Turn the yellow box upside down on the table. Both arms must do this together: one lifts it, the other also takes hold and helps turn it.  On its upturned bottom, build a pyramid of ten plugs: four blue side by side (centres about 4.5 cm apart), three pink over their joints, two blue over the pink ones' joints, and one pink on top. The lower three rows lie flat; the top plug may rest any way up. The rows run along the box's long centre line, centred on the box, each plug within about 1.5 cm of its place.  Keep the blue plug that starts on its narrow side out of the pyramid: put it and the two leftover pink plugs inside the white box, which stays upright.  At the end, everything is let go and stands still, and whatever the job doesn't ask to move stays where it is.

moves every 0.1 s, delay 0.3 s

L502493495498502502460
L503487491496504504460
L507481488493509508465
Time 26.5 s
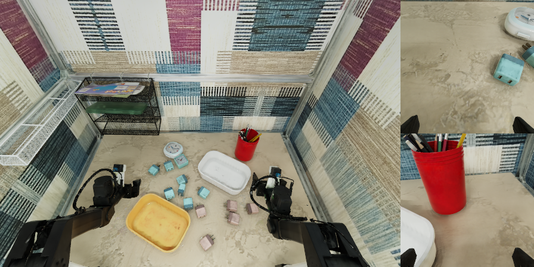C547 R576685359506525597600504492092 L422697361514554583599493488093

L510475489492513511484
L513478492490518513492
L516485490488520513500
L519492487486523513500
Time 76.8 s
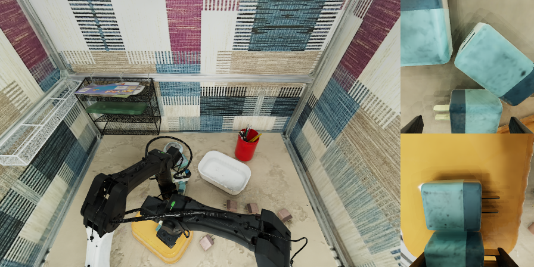C547 R479688303489599508556500583061 L465706350498600497542499409085

R501506499 L502505501
R502505499 L502503501
R503506499 L502503500
R503506499 L502503500
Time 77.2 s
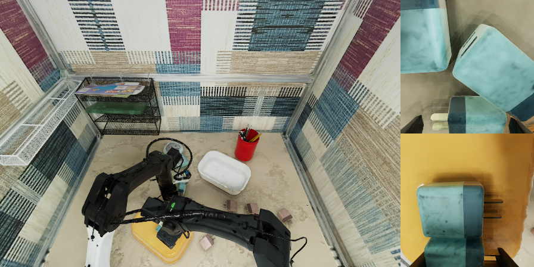C547 R478690303488599508556500583061 L465708350498600498542499409085

R502504499 L501503500
L501502500
hold
hold
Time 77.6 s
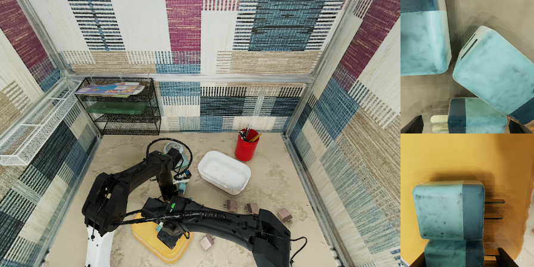C547 R479691302489599508556500583061 L465709350499600497542498409085

hold
R501501500500500499515 L500500500500500500460
R501501500500500499515 L500500500500500500460
R501501500500500499514 L500500500500500500460
L500500500500500500460
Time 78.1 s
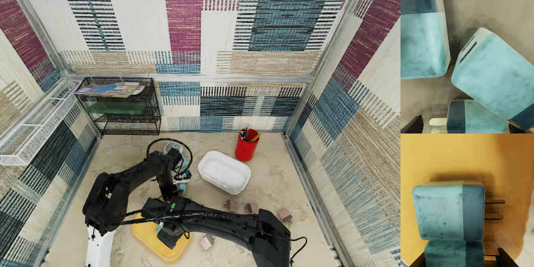C547 R479691303489599508556500583061 L465709350499600497542498409076

L500500500500500500460
L500500500500500501460
R506485497
R512472495
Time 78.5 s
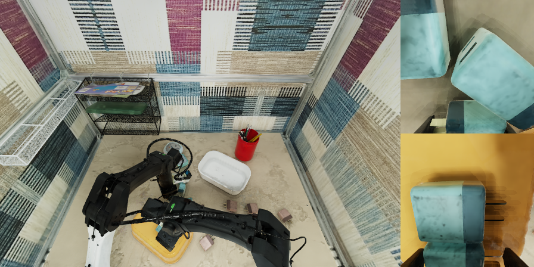C547 R479691302489599508556500583074 L465709350499600497542498409061

R510471496
R505464498501494502500
R499460498502488502500
R512464505503482501500
R527471511503478499500
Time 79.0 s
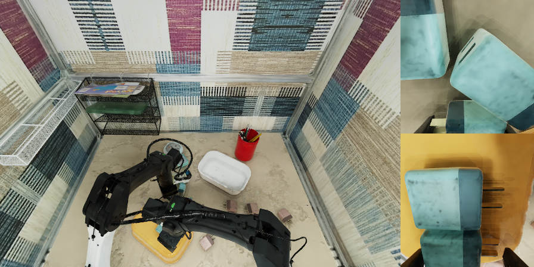C547 R481690302493600506555499583074 L465709350499600497542498409061

R531481509502481498500
R538485513501485498500
R539488513501487499500
R544490514501488498500
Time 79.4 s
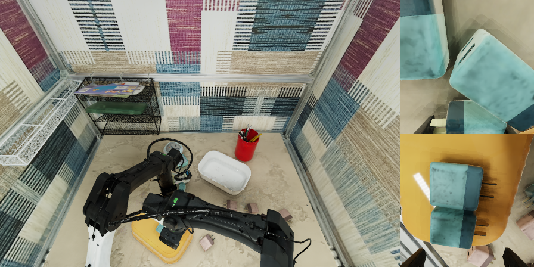C547 R483683303492599507542497591074 L465709350498600497542498409061

R533489510501490500500
R532490510501491501500 L498492498500501500490
R534492510501490500500 L496484495
R541494512501490500500 L495476493501503500490
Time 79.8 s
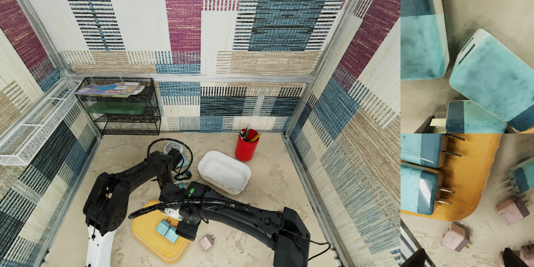C547 R496682308496600506533495594074 L465709350498600497542498409061

R530492511501492501500 L496475493
R530493510501492501500 L496465491502508498490
R531495511501492501500 L497456489503512498490
R539498513501492500500 L497448487504517497490
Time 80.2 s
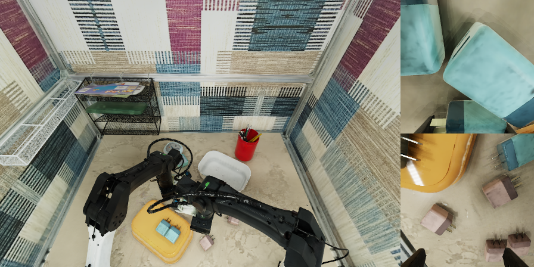C547 R507682312498600505526495596074 L464709349497600495542497409061

R530496511501493502500 L498454490504514497490
R527496512502493502500 L497454486503515497490
R528499513501493502500 L495454481502516498490
R535501515501493501500 L494450474502519498490
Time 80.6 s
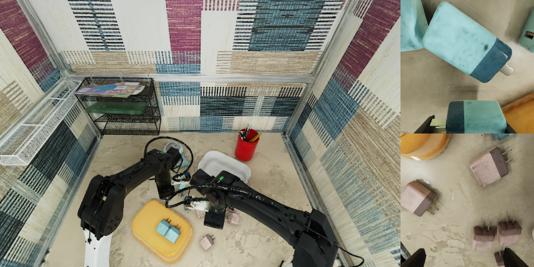C547 R518684316500600504522496597074 L464702346497600495534497406061

R528499512501494502500 L495455479503515498490
R526499511501494502500 L495459479503516498490
R527501512501494502500 L494464478501516498490
R534504514501495502500 L494465475501519499490
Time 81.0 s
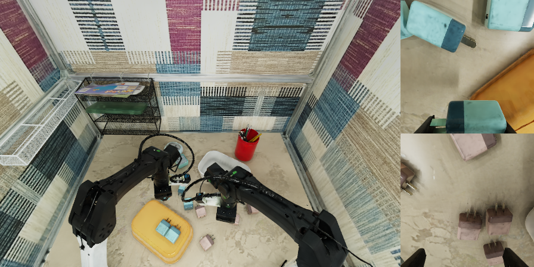C547 R529686321502600503519497598074 L463692342497600496520497402061

R527502511501496502500 L495469479501515498490
R526502510501495502500 L495472478502516498490
R526502512502495502500 L494476477502516498490
R533506513501496502500 L493478473501518498490
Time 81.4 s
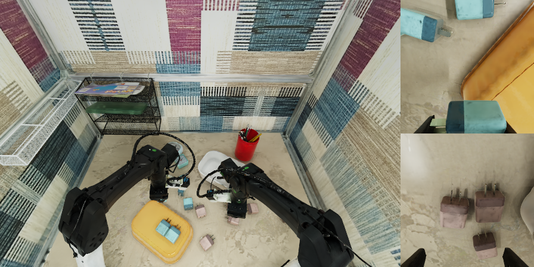C547 R541689326503600501518498598074 L462684336497600496504497400061

R527504510501497502500 L494481477501515499490
R525507509500493502500 L494485475501516499490
R525510509499490502500 L494490473501517499490
R527513508498489501500 L493492471500518498490
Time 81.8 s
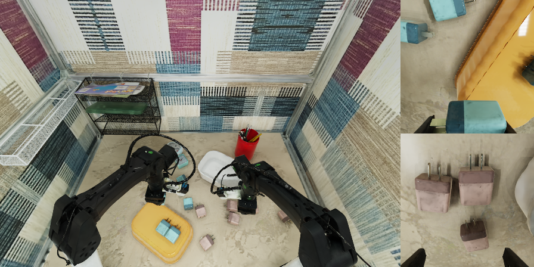C547 R550691330503600501518498598074 L462680332497600497491497400061

R522512506498491501500 L495490478502514497490
R512511499498486501500 L496493480502515497490
R506509495499484502500 L498497479502516497490
R505509492498484502500 L499499479502517497490
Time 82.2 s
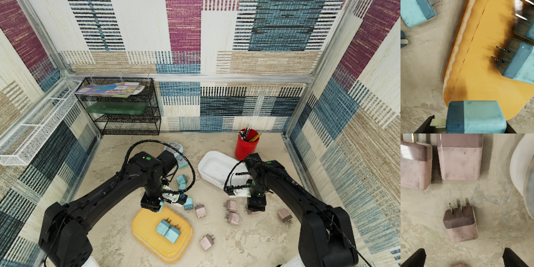C547 R559694333503600500513499599074 L460680325496600496477495403061

R504507493499487502500 L499497483502515497490
R501502496500491502500 L498497488503513496490
R499500497500494502500 L497498491503512496490
R499498498500497502500 L496500492503511497490
